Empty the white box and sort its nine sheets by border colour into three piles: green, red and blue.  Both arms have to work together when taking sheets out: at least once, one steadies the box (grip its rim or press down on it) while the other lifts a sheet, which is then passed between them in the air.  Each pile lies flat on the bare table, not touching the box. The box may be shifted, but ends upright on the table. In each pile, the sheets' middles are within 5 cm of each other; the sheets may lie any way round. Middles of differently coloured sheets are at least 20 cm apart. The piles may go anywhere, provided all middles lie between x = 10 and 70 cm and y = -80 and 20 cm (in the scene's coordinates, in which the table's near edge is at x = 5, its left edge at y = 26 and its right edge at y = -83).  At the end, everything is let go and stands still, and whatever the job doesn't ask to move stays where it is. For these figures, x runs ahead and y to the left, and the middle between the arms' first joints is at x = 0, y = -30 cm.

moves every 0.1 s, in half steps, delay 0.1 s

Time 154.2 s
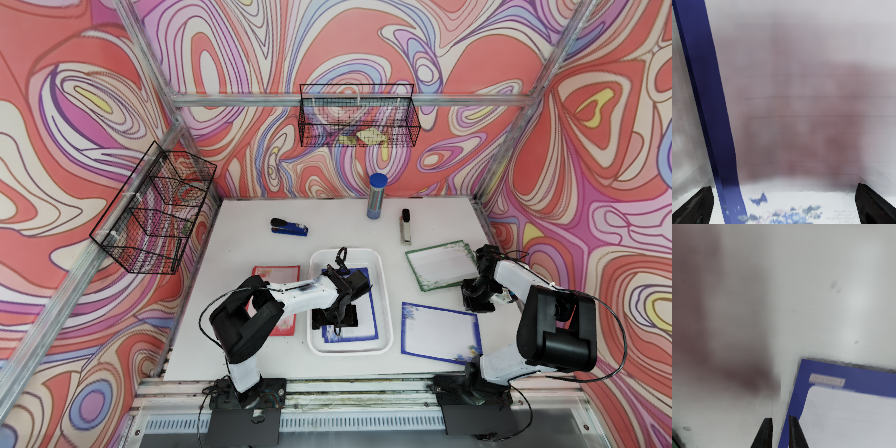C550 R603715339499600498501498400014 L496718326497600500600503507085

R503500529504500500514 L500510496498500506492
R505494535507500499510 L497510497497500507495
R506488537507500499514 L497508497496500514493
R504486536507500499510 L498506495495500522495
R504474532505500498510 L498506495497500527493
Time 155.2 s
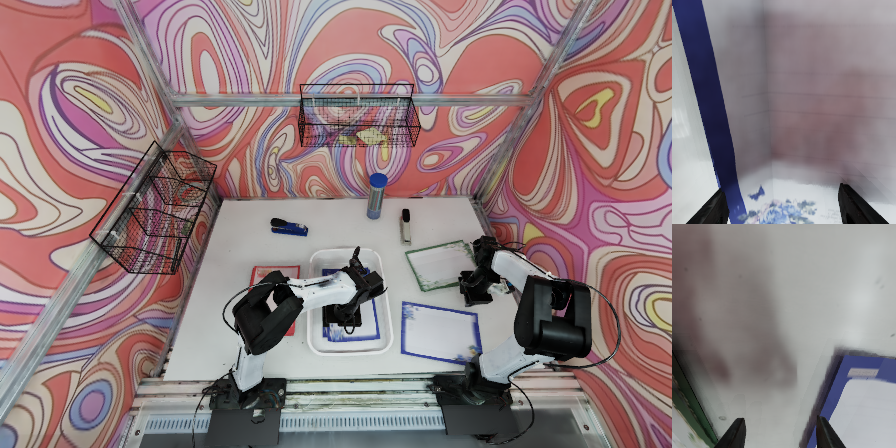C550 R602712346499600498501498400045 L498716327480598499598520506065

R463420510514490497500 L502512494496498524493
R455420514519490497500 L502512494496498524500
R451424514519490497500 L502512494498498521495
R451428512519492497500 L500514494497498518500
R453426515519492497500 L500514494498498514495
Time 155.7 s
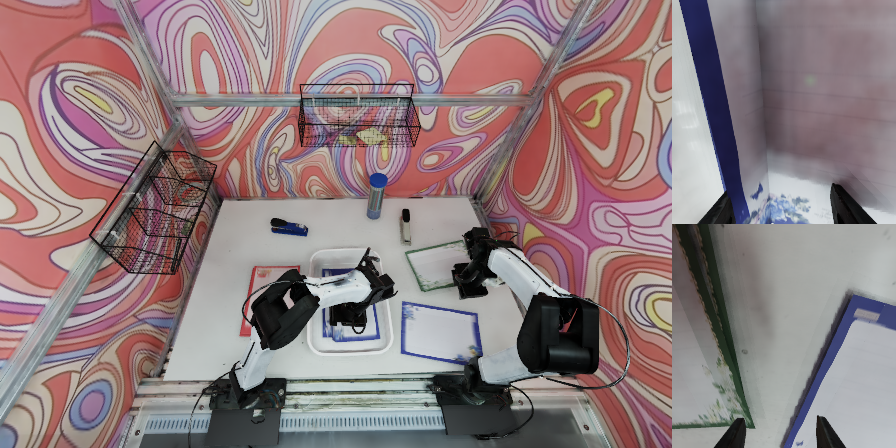C550 R593701347499600506510506401045 L500715327468595498595532505056

R455424518521492496500 L500516494496498514500
R455424518521492496500 L492516494497498512491
R458424517522494494500 L483516493496498509491
R458424517522494494500 L479516493496498505491
R460424518522494494500 L482516492496498500491
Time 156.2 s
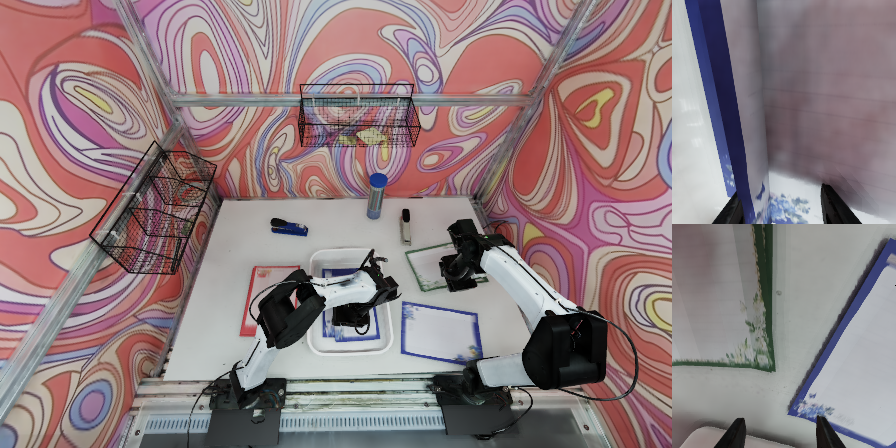C550 R581690350498599515519515403045 L499716327463593499593537505043

R460422518525494493500 L482516490496498494491
R462422519525494493500 L485516494496498490491
R463420517525494493500 L487514495495498485491
R462420519525494493500 L489514495496498483491
R462420519526494496500 L489512495496498479491
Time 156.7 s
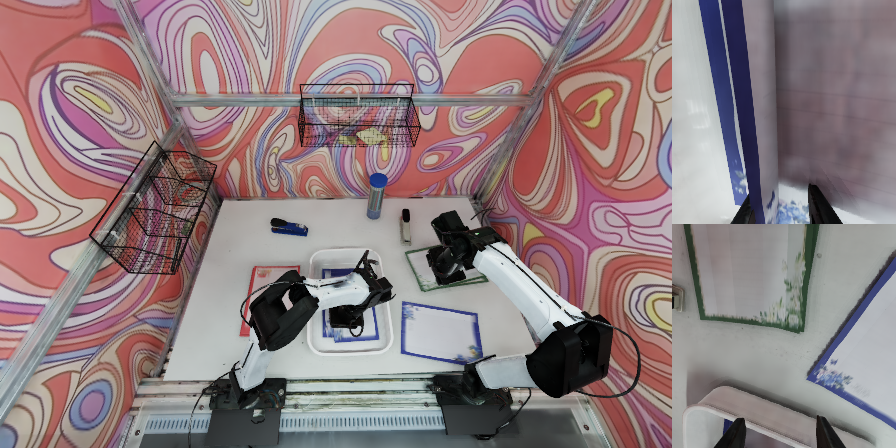C550 R570680352498597525528525407045 L497716326467594500594533506027

R462422519526494496500 L489510495495500476491
R464424519524494495500 L491508496496500474491
R461426520525494493500 L493506497496500472491
R460428522523494492500 L494504498497502471493
R460432522523494492500 L494502498498502469494
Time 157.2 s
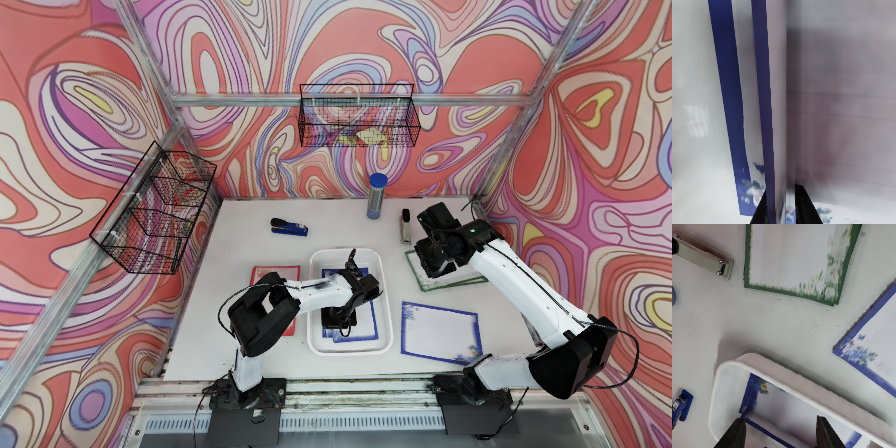C550 R559667354495593536536535414045 L494717326481598500598518507012

R462432523522494494500 L498498499497502471495
R462432523522494494500 L503496499498502473495
R462430523524494495500 L498472499499504482500
R459430524525492493500 L490448498498504490500
R463432521524494495500 L486420498502510496500
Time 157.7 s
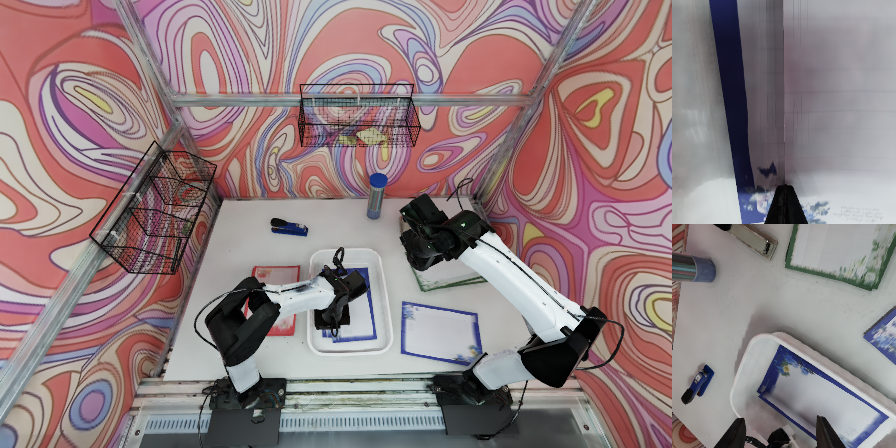C550 R547657356493589545543543421045 L493717326496600500600504507001

R465434522522494494500 L486396498505514498500
R479446519519498495500 L493400501508514497500
R483450519518498494500 L490402502511524505500
R484454517518498494500 L487404499514534513500
R489460515515498495500 L487398501519542517500
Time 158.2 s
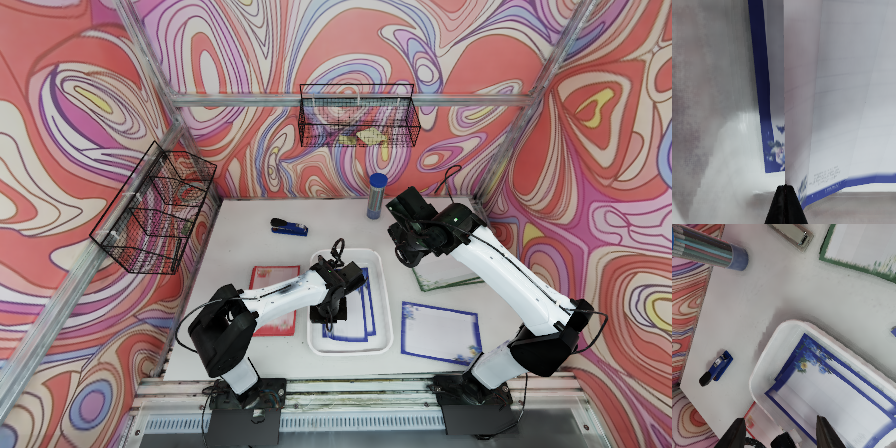C550 R539649358491585552548549428045 L491704326495600502600505500001

R499470513512500497500 L488390503522546516500
R509478510510502498500 L489396515523548516500
R509478510510502498500 L492404525525548519500
R508478512510502498500 L498416536525548519500
R508478512510502498500 L504424543526550520500
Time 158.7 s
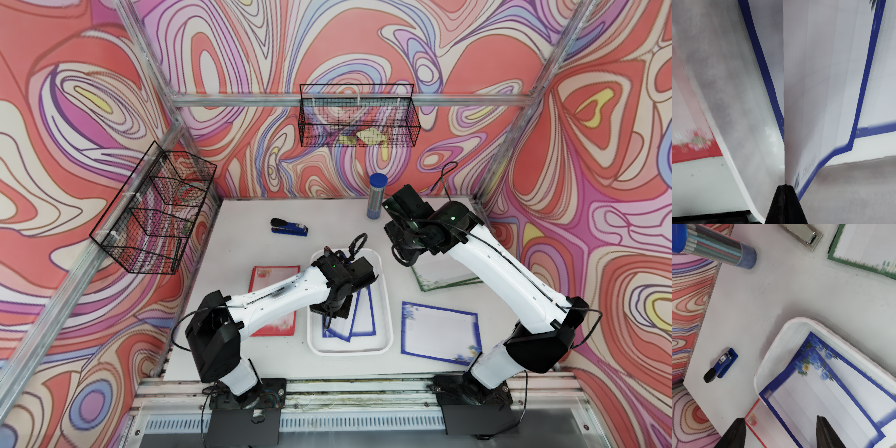C550 R537647359491584554549550429045 L492688328489598517595515475001

R506480511510502498500 L508434549526550522500
R505488509505502498500 L511438550526550522500
R502494505 L515438552526550522500
L516434555526550520500
L521432554526552520500
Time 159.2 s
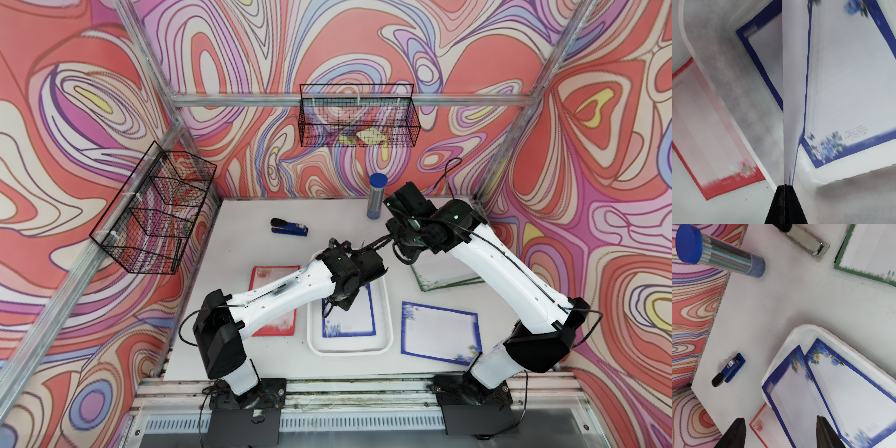C550 R538644360493582557549553430045 L495679336485593533582531452001

L519434552525550519500
L516446539520538515500
L517450537519534510500
L518454536518530508500
L520452535519528506500
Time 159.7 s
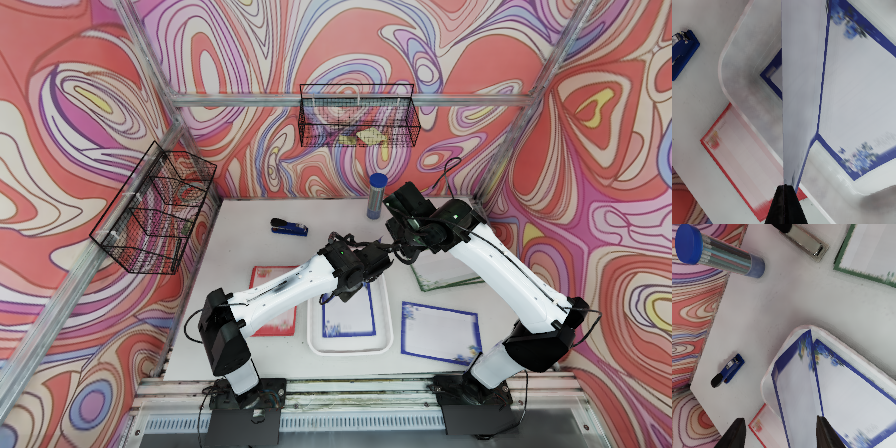C550 R538644360493582557549552430045 L497673343484588545564544437001

L521452533518524503500
L517458527515518500500
L516462524513516499500
L514462523513514499500
L516458524513514499500
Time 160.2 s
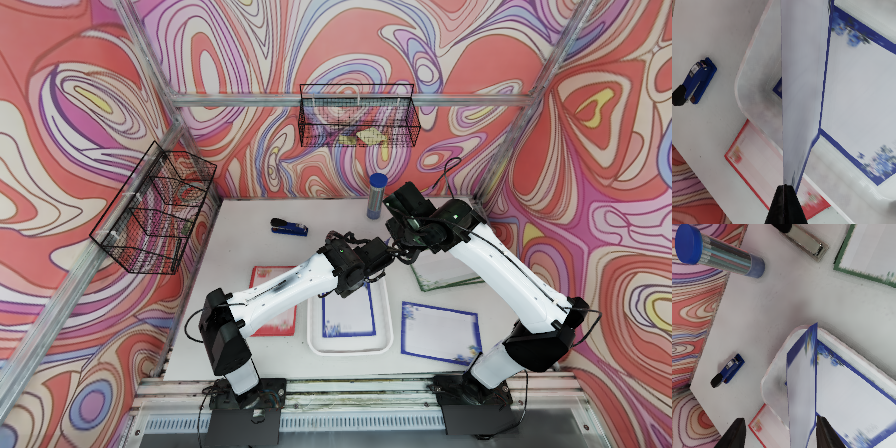C550 R538644360493582557549552430045 L498670346486585551553550432001

L518456525514514497500
L516460524514514497500
L514466519512510497500
L511468515510506496500
L509470515509502493500
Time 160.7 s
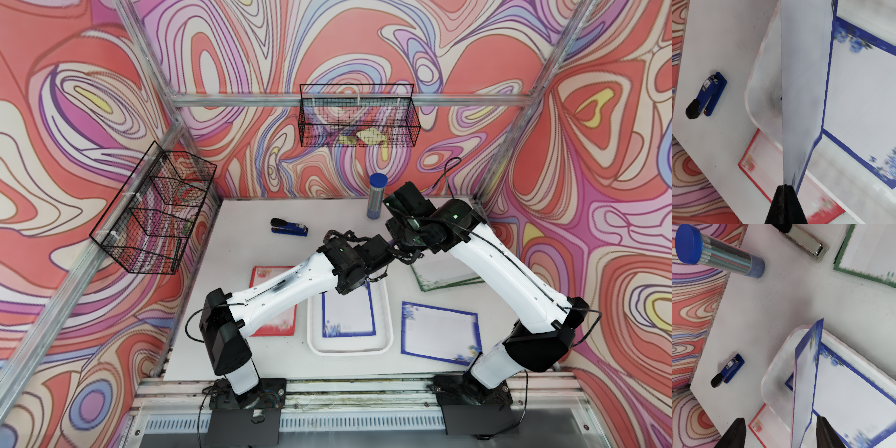C550 R538644360493582557549552430045 L500668348487583555546554429001

L508470512508502492500
L510470513508502492500
L507474509508500492500
L503482508507500494500
L498490504
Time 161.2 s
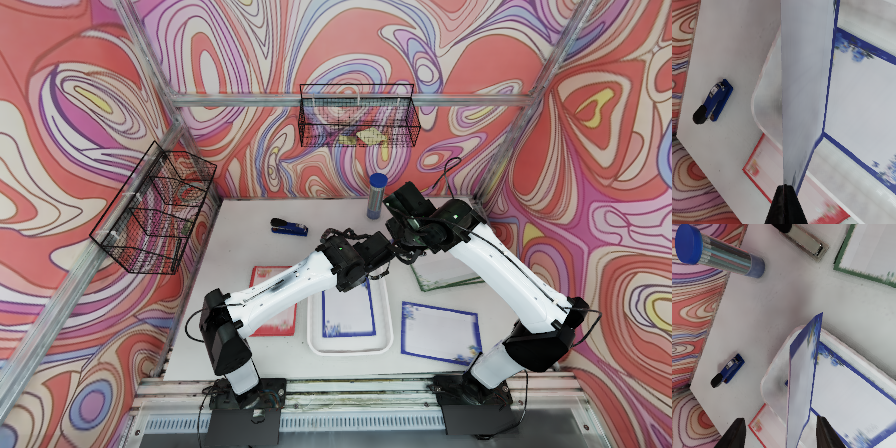C550 R538644360493582557549552430045 L501665349490582557546555430001

L497492501
L496494500
L496494498
L496496498
L497496497
hold
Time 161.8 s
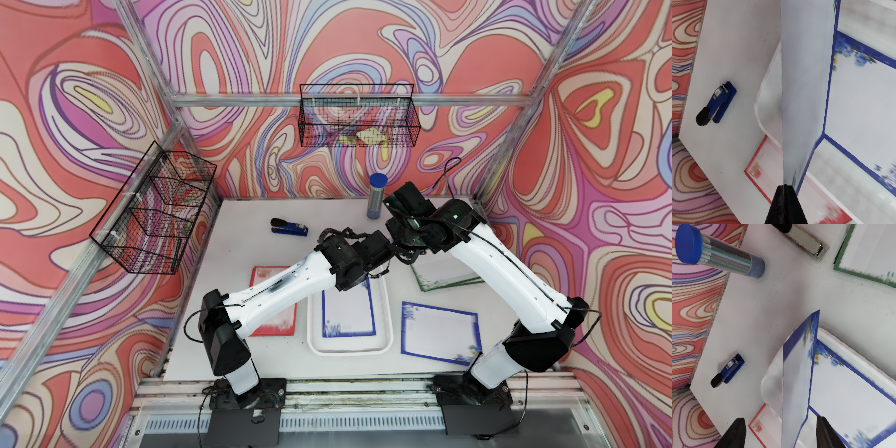C550 R538644360493582557549552430045 L501664350491581558547555431001

L498504499
L498506499
L498506499
L498506499
hold
hold
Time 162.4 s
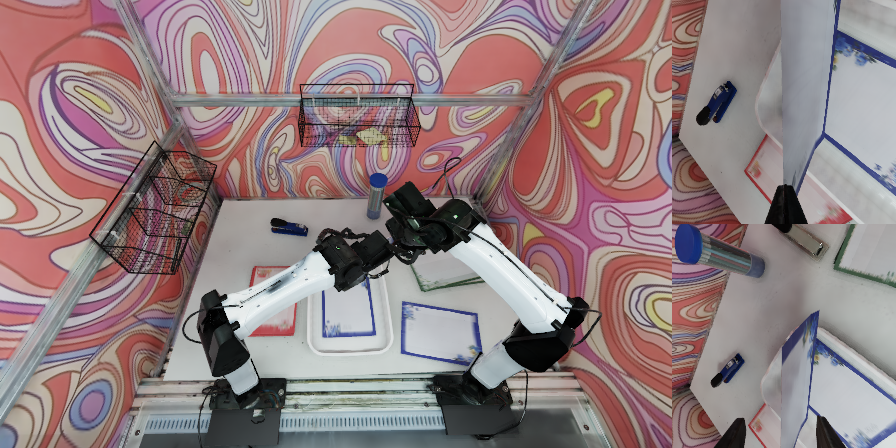C550 R538644360493582557549552430045 L501664350491581558547555431001

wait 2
R498520514
R497540527
R494556539
R495560543
R492538535504496502488
R490522524506496502488
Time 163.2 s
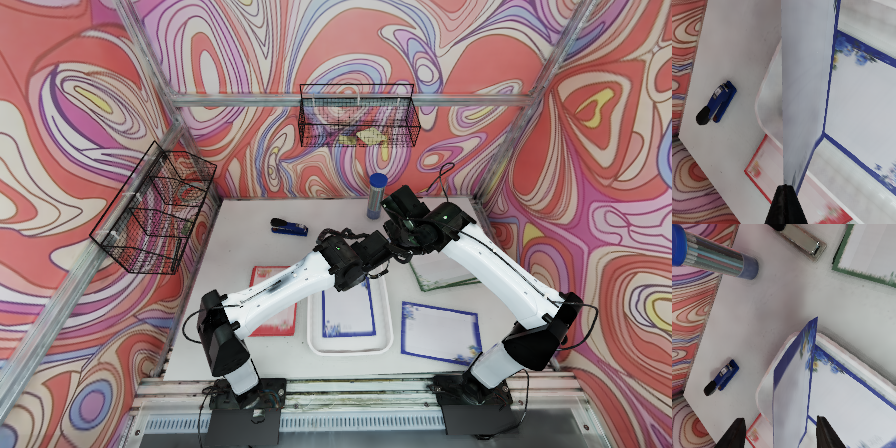C550 R538652364494583555549551429042 L501664350491581558547555431001

R492508514506496502461
R495504507504496502467
R498506504503498499487
R499506502
R502504501
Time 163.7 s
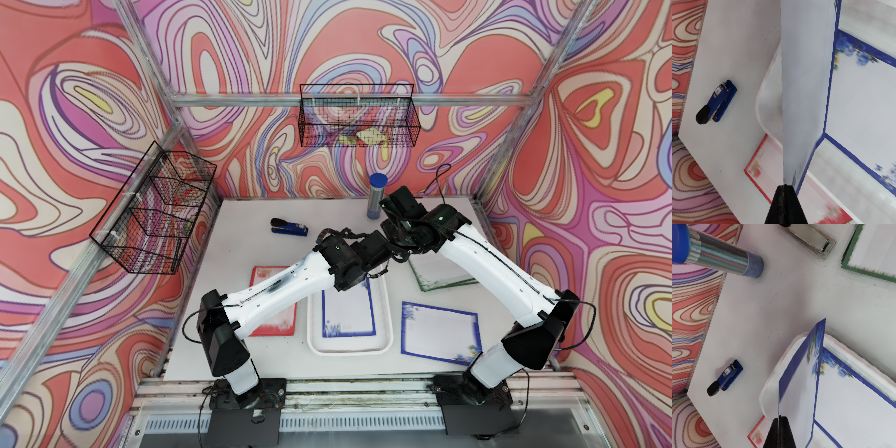C550 R537653366492582557548553430001 L500664350490581558548555431001

L505498498
R504502500 L505496498
R504500500 L505496498
R504500500 L505494498500500500530
R504500500 L503494497500500500530
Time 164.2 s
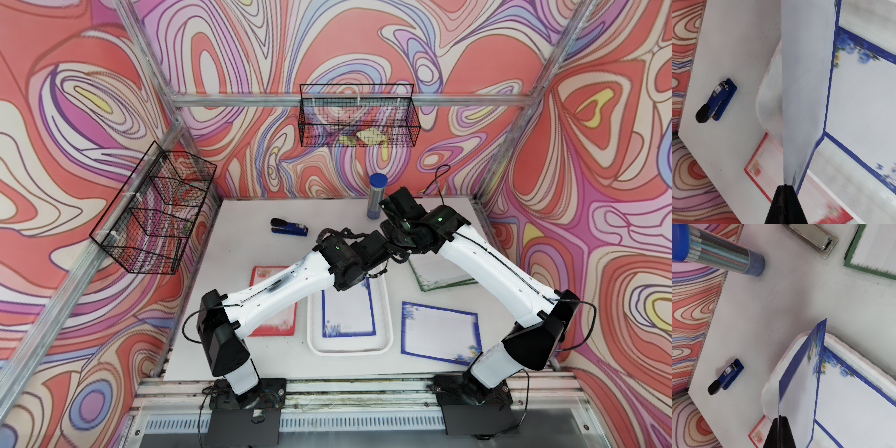C550 R536654367492582557549553431001 L500665350490581558547555431006

R504498500 L493476475500500500539
R504496500 L480462455498500499521
R503496499 L479460457500498500511
R515500489497506503500 L480478465496488494500
R526504479494508504500 L483506478492478492500
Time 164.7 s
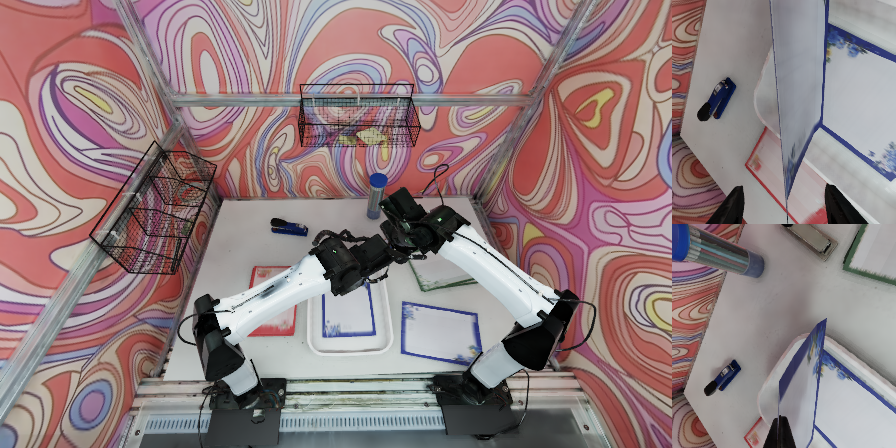C550 R537654367493582557550553431001 L499660345492581558546555430050

R543506464491514507500 L485536479484466491507
R556504454487518510500 L489552474479460487507
R559504447486520513500 L491566470476454485507
R558508444483520515500 L492578468471450486500
R555514441480518516500 L492582468469448487505
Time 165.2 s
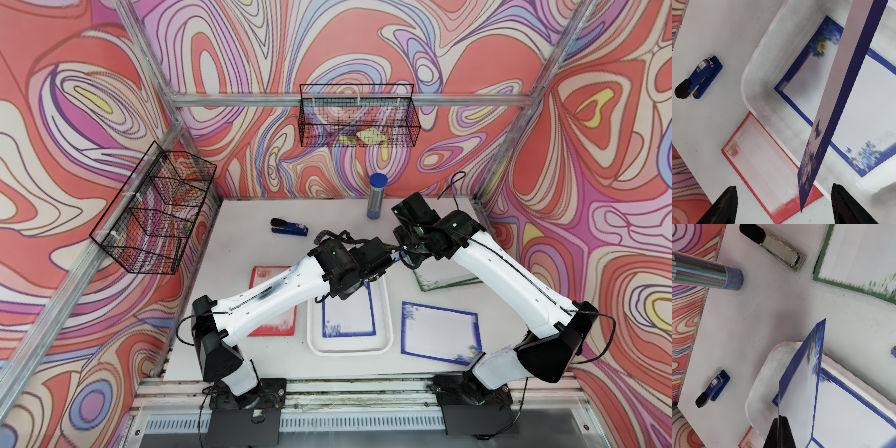C550 R547656361497584554544549425001 L498663341490585552563546437058

R553516442480518516500 L490580467469448485500
R553516442480518516500 L488578467469448485506
R552516439480518516500 L489576465469448485500
R552516439480518516500 L492574466472446484506
R550516439480518516500 L496574468472446484500
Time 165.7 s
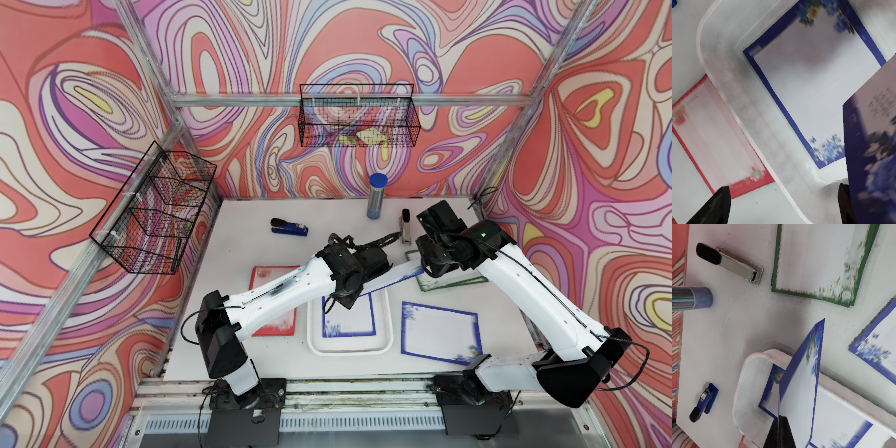C550 R559658351498589546532544416001 L497675336487593535582530452067

R550518439480518517500 L496576468472446484505
R547518440478518517500 L495574470470446483500
R547518440479518515500 L496574468470448483506
R545518439479516515500 L498572469470448483500
R546524437479514513500 L499568467473448482505
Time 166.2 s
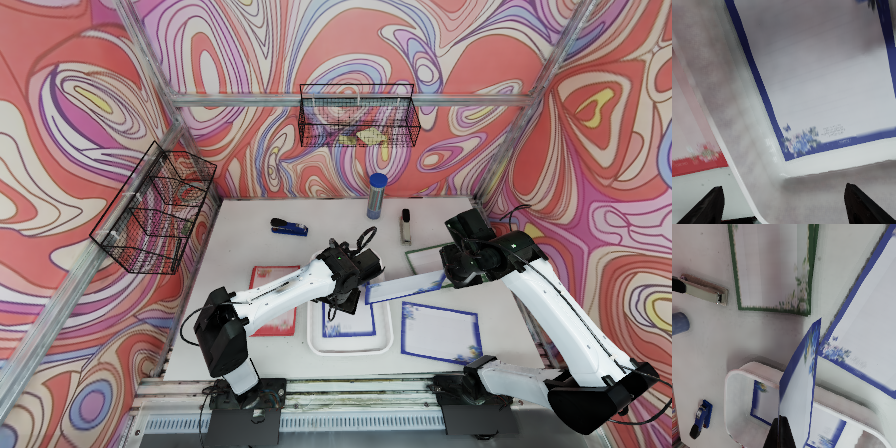C550 R572660342498592538518538409001 L495687331490598518596515475075

R546526437480512511500 L499566467473448482500
R543530440482508507500 L500558470475452483515
R539532443483504504500 L501546472478458484513
R539534445484502502500 L503526482484470487507
R541534444484500502500 L502514486489480491500
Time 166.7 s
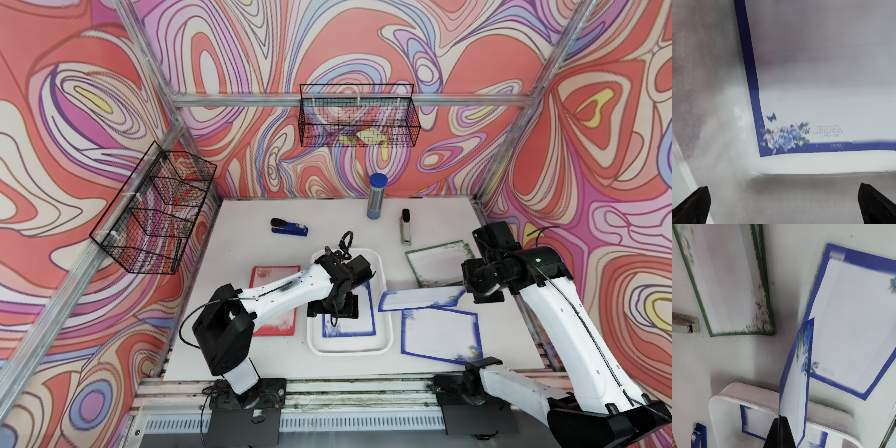C550 R584665332500595530507530405001 L495698327496600503600504499091

R542534446485500500500 L499504491493486495500
R542534446485498500500 L496504490494490500500
R540534447485498500500 L491504490493492501500
R539534449485498500500 L489504489493494501500
R538534451486496503500 L489504489495496502500
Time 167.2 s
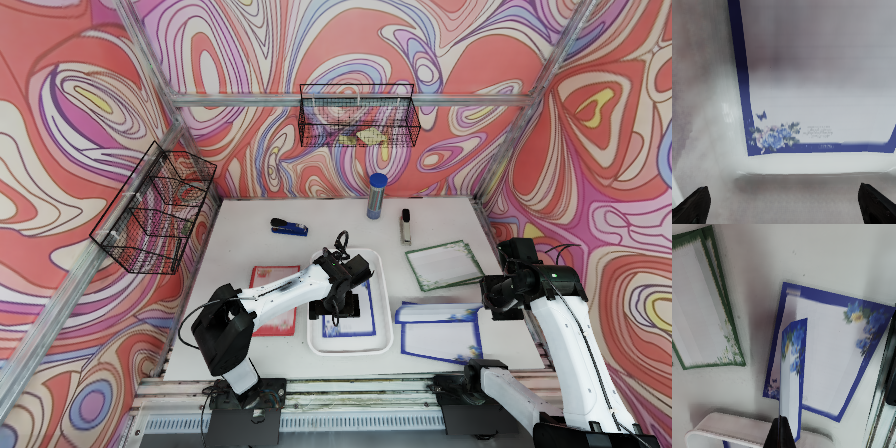C550 R596671323506597523501523403001 L496698326500600501600500504091

R537536455486496503500 L491504492495496502500
R527540468480494507500 L494500493
R513546484476492511500 L495500496
R501550509471492516500
R493558527471494518500
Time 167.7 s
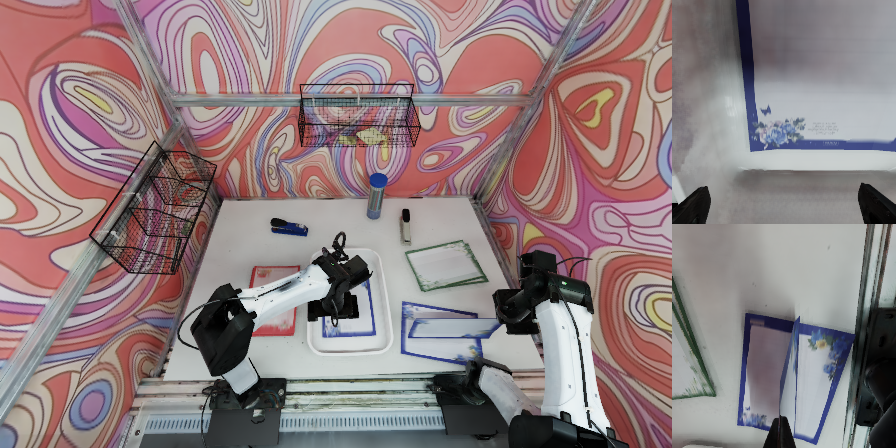C550 R604679316507599511499511401001 L495699325500600499600501506091

R488552543480496516500
R489542547493498510500
R488530543503500508500
R489520530504502506500
R487520525501504507500
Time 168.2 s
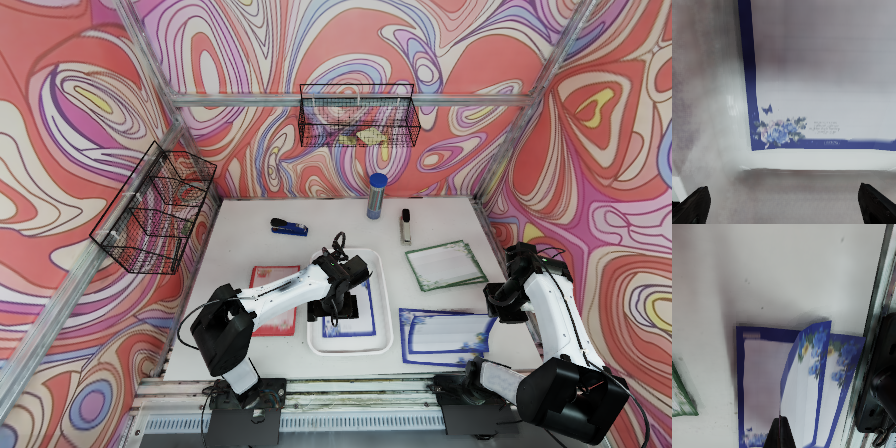C550 R605688323502600499503499400001 L495699325499600499600501507091

R486518522501504507500
R487520521499506508500
R488520519499506508500
R486518518499506508500
R484518517499504508500
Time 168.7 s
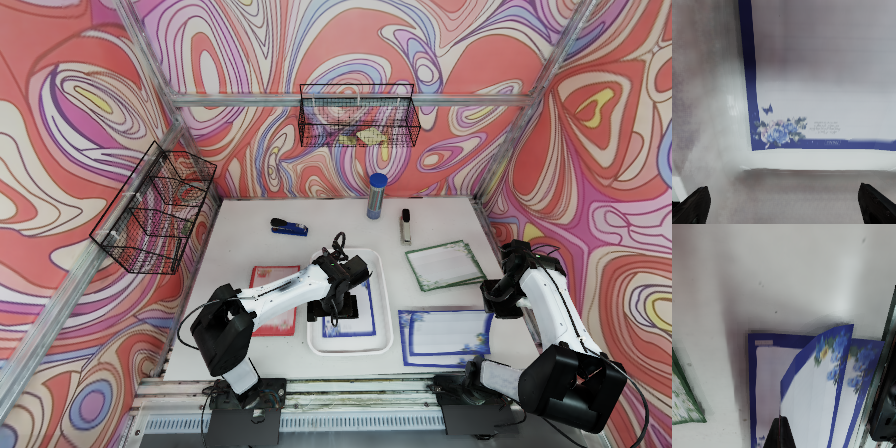C550 R605690327503600499503499400001 L495699325499600499600501507091

R485518515499504508500
R486516512499504508500
R486512507499504508500
R486508503499504508500
R485506500499504508500
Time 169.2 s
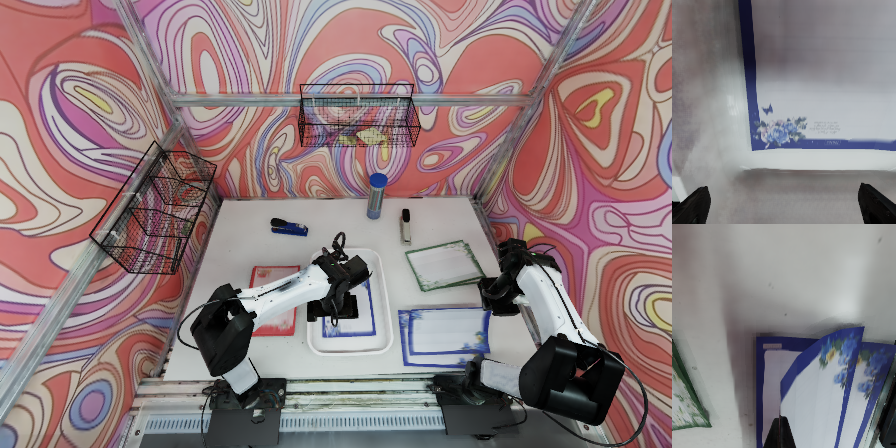C550 R605692329503600500503500400001 L495699325499600499600501507091

R485506500499504508500
R484506497499504508500
R486506498497504507500
R492504499498504506500
R496502500
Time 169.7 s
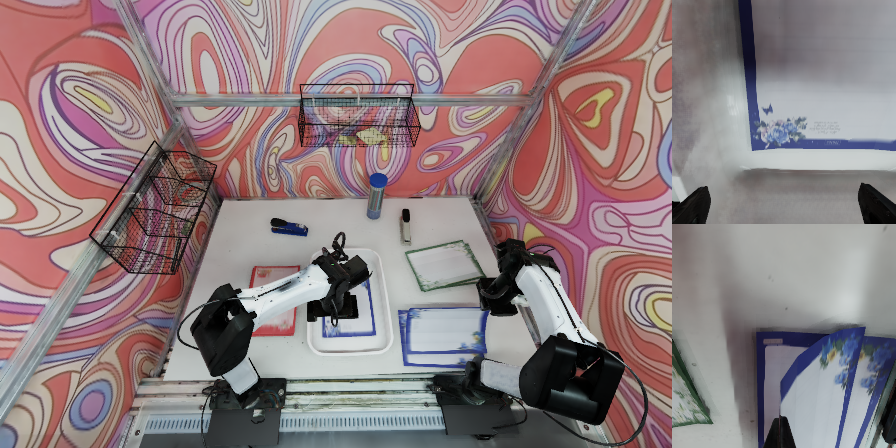C550 R604693329500600500502500400001 L495699325499600499600501507091

hold
hold
hold
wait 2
R501518513 L500524520500502504500
R501538529 L502546538500504506500
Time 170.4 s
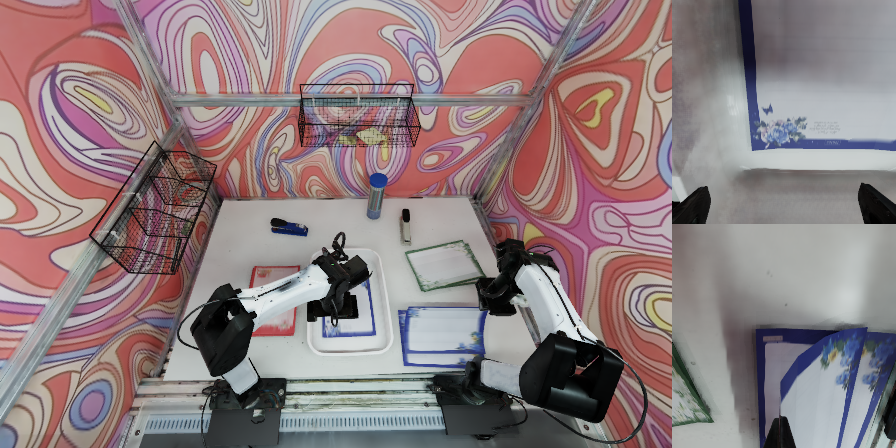C550 R603693329499600499501499400001 L495699325499600499600501507091

R501536529 L502548536500504506500
R500544535 L504562526500504504500
R502548542508500497500 L507568514
R503560545505500498500 L505574509
R503566545 L507576509
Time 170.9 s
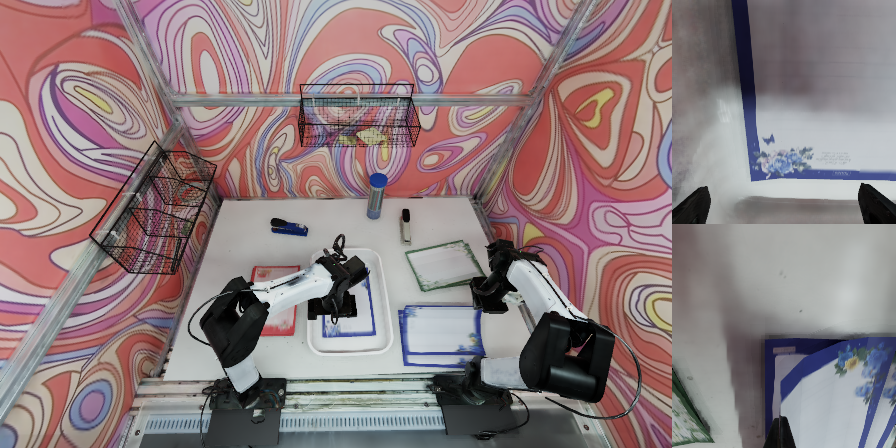C550 R603702334498600496501496400001 L494707329497600498600503506091

R504560543508500497500 L511562511
R503556538510500498500 L510550513
R505546530510500498500 L510542513
R505540524508500497500 L507538509
R503534519507500499500 L503530508
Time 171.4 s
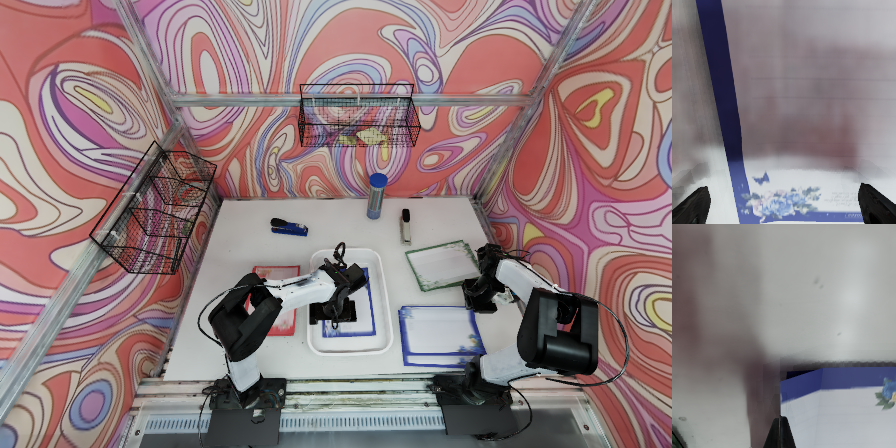C550 R603713338498600496501496400001 L494716329498600498600502506091

R503530514507500499500 L502522505
R502524516505500498514 L502518505
R501524518504500500510 L500516504
R500520522503500499517 L499516502
R500512522503500499508 L497516501
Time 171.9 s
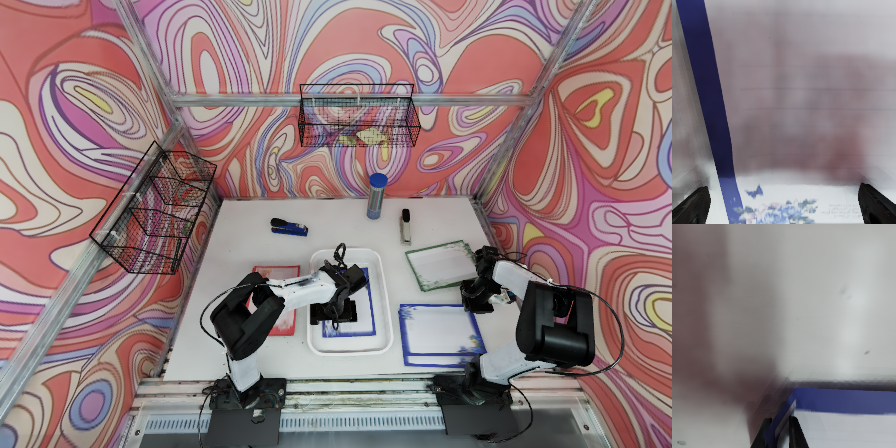C550 R603718340499600498501498400014 L495718330499600499600501506091

R501504524503500499514 L497514501
R503498529505500498510 L497512501
R502486527505500498508 L497512501
R501474522 L497510501
R501468518 L497510501
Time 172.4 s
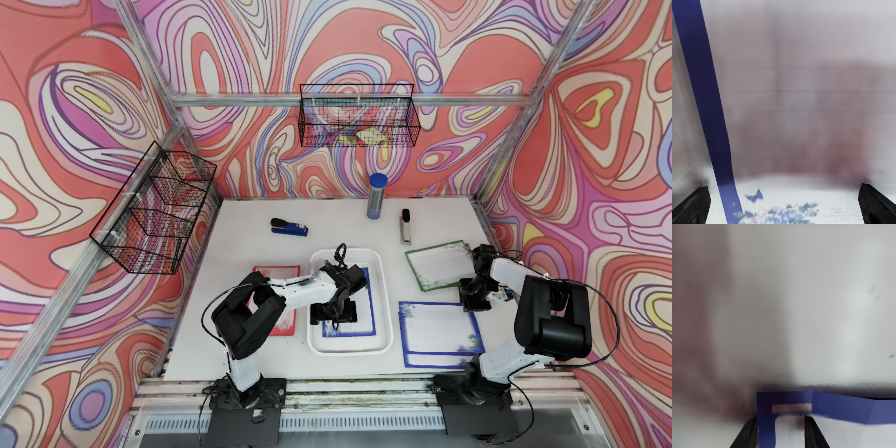C550 R603718342499600498501498400031 L495718330499600499600502505091

R502470512 L497510501
R501472507 L496510498
R502470505 L496510498
R501466507 L496510498
R502464510 L496510498
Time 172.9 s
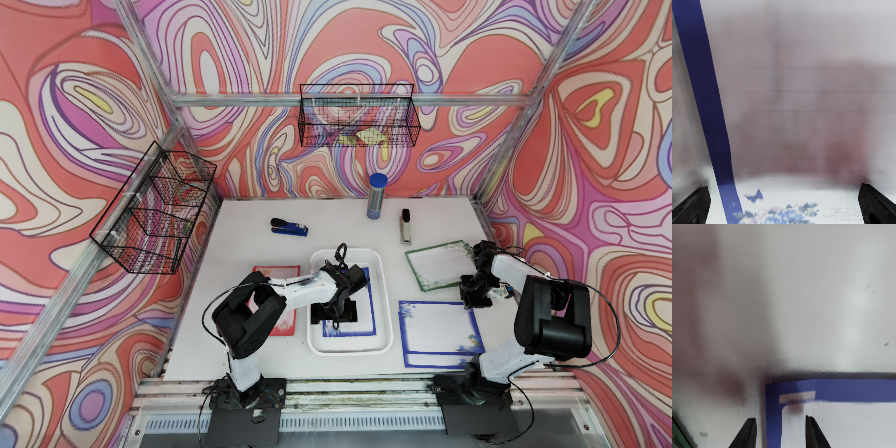C550 R603715343499600497501497400032 L495718330499600499600501505091

R502464510 L496510498
R502468510 L496510498
R501474507 L496510498
R501480507 L496510498
R501482507 L496510498
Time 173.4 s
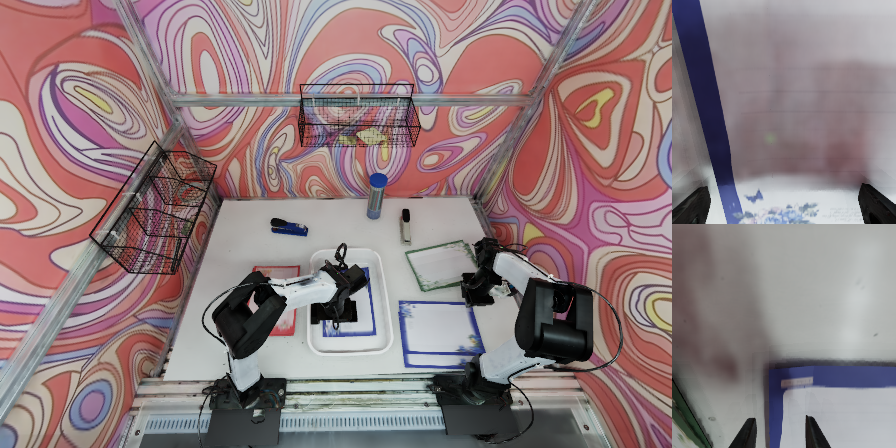C550 R603712343498600497500497400032 L495718330499600499600501505091

R502482510 L496510498
R502482510 L496510498
R502484510 L496510498
R501490507 L496510498
L496510498
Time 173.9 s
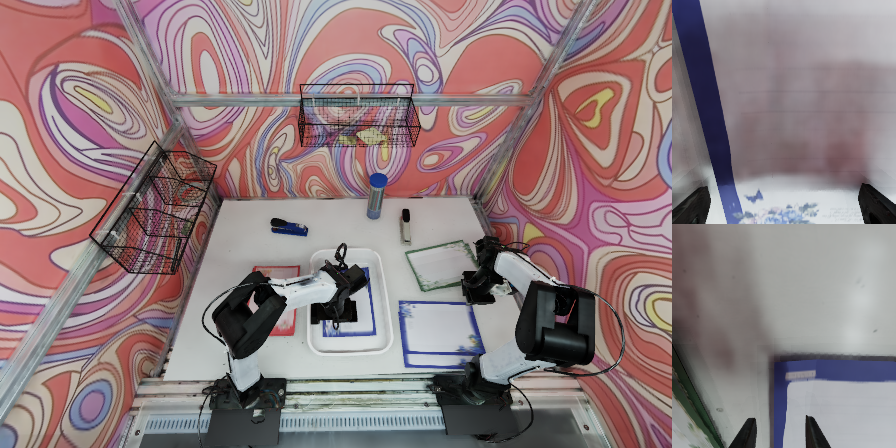C550 R603710344499600499501499400032 L495718330499600499600501505091

L496510498
L496510498
L496510498
L496510498
L496510498
R499490508500498500513 L498510499
R497476516500498500513 L500510500
R484462522504496500507 L501510498499500502495
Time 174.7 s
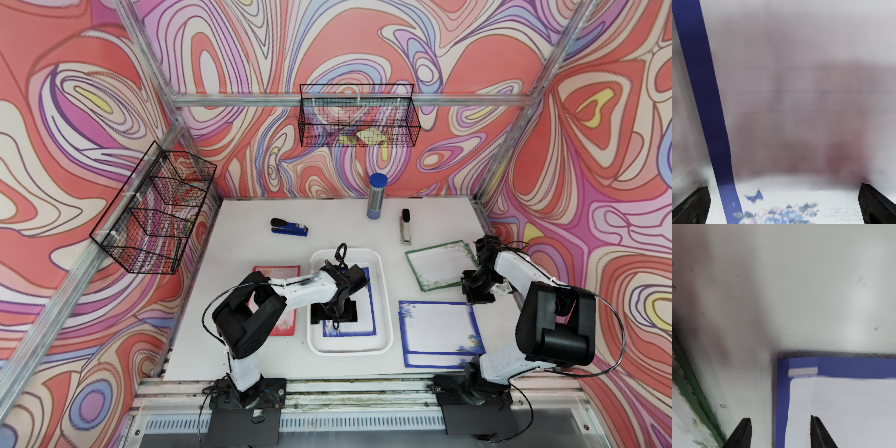C550 R603709345499600500501500400041 L495718330499600499600501505091

R473456519504494500500 L501510498498500504495
R456456505507492499500 L502510496498500504491
R451450503510490498500 L500510496500498504494
R449448502512490498500 L500508496498498514493
R452448506513492499500 L498506495499498523495
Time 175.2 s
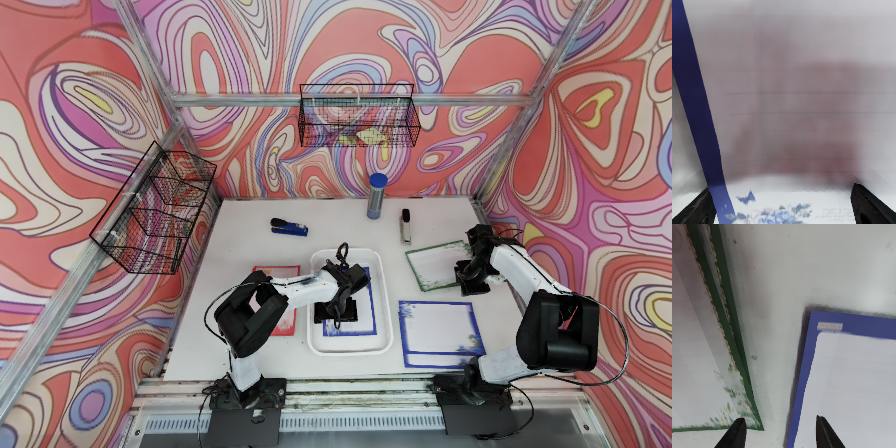C550 R595700349500600507508507401044 L497718331500600499600500505081

R452450506514492497500 L499504497498498530493
R452450506514492497500 L497506492499498534495
R451448508514492497500 L491506490497496533493
R454448511514492497500 L494508489498496532495
R454450511514492497500 L494510489497496527494
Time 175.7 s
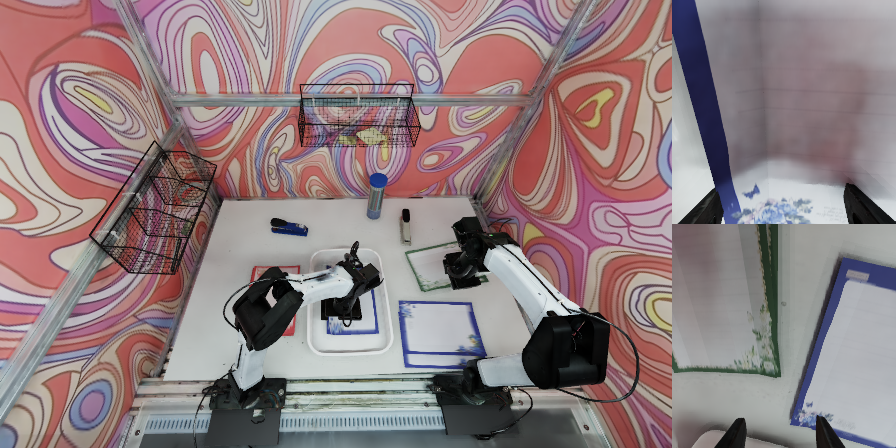C550 R584689351499599517517517403044 L499717332484599499599516504072

R455450509515492495500 L497510488497496527500
R454450511515492495500 L497510488498496525494
R454448511517494496500 L497510488497496527500
R455448514517494496500 L497512488497496523494
R456448512517494496500 L494512489498496521500
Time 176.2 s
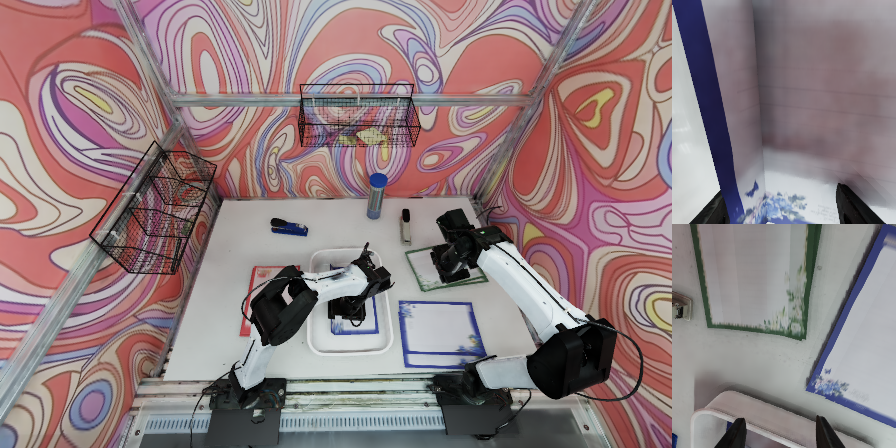C550 R572678353499596527526526407044 L500716332471596499596529503062

R455446514517492496500 L494514489497496518495
R454448515517492496500 L494514489497496516500
R456450516517492496500 L486516487498496514491
R455454518515492495500 L477516488498496510491
R455460520514492493500 L473516486497496507491
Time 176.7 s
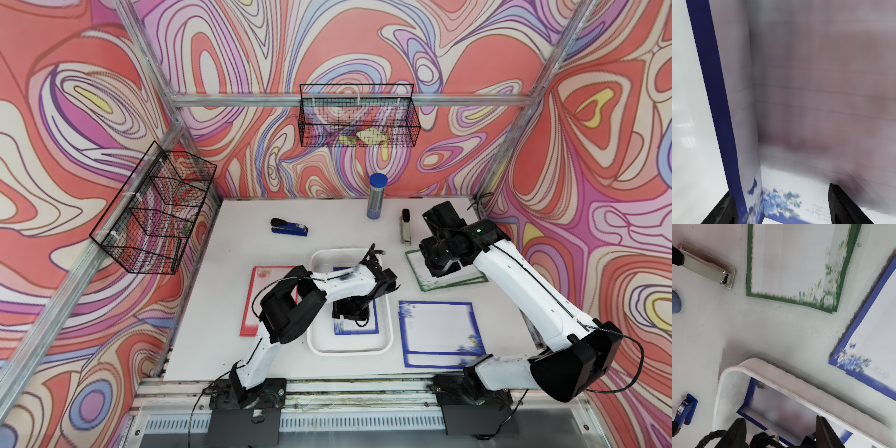C550 R562666354496593538534537413044 L501716332465594499594535503052

R452462521514492493500 L476516485497496503491
R452462521514492493500 L476516485496496498491
R452460521516492494500 L478516486496496494491
R451460523516492494500 L479516487494496489491
R451460523516492494500 L479514487494496484491
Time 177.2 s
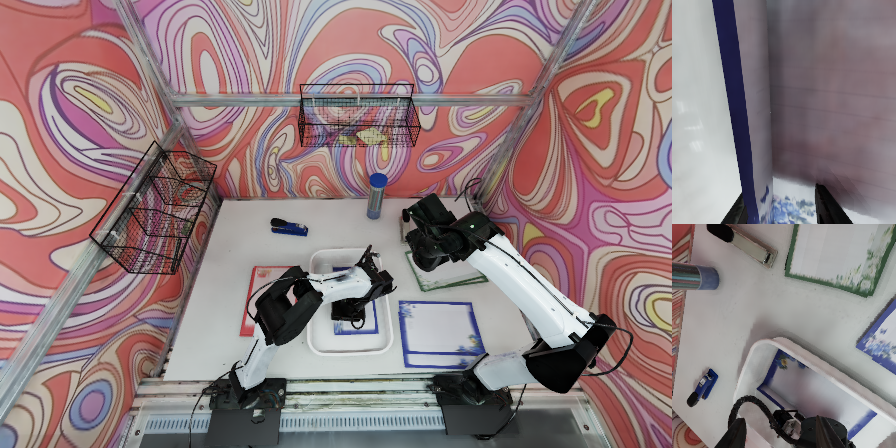C550 R551655356494588547541545421044 L498717332466594501594534504036

R450462525514492493500 L480512485493496480491
R450460525514492493500 L482510486494498478491
R456468523514492493500 L484508487495498476491
R463474521512494492500 L488506486495500476491
R480490517508498492500 L488504486495500472491
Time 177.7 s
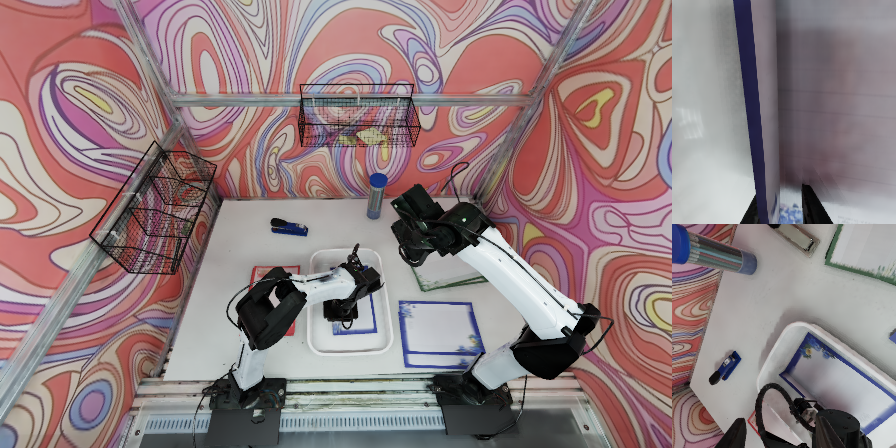C550 R540645358491583555547552429044 L495718331479598501598521505020

R489500517505500493500 L490502487495500470492
R496510514502500494500 L490500487495500472493
R496512514 L495498487496502474495
R495512513 L495472487496502483495
R495512513 L492444488496504490495
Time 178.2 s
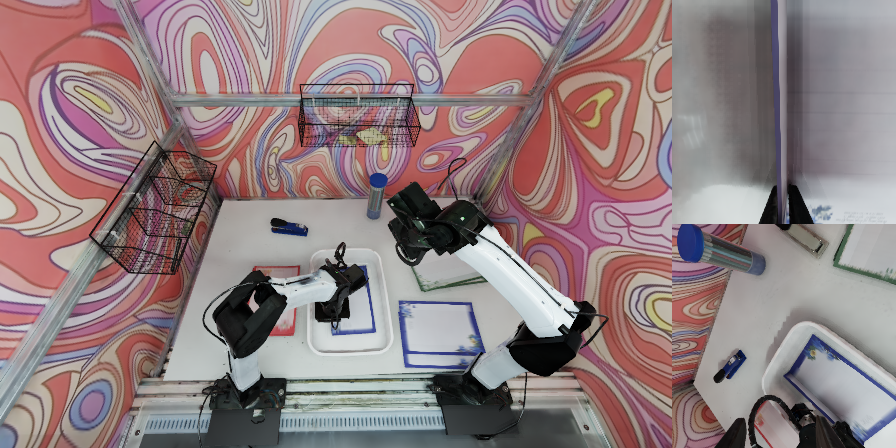C550 R539643358491582557548554431044 L493718331495600501600505506004

R495512513 L490416487499508497500
R493512510 L491394490503514499500
R497510507 L498398495505512498500
R498506504 L494398493510522502500
L488402488513532510506
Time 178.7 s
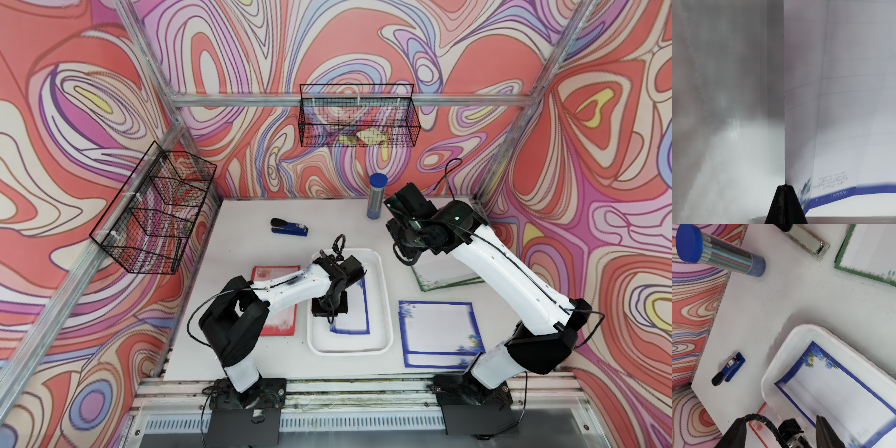C550 R538644360492582557549553431044 L492707332496600502600504501001

L487394490518540514500
L490388493522546516500
L492394503523546516500
L493404510523546516500
L499414519523546518500
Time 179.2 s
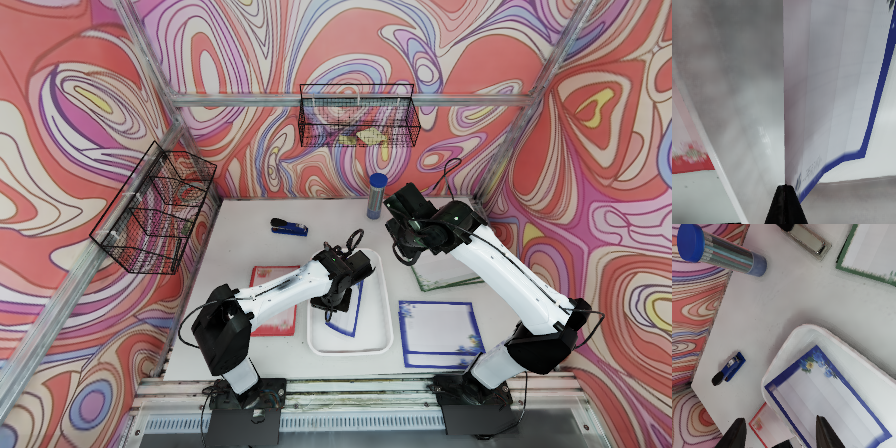C550 R538644360492581557550553431044 L492692332489598514597514478001

L504420528523548518500
L508424532525548517500
L512434533525548519500
L512438533524548521500
L518436536524548521500
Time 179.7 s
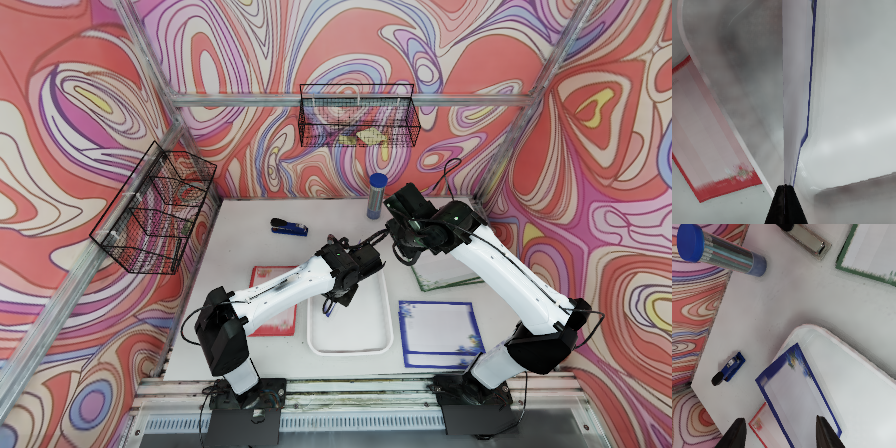C550 R538644360492581557550553431044 L494681338485594531585528455001

L519432538525548519500
L518432536523548516500
L513446525519536512500
L515450521518532510500
L517452520517530507500
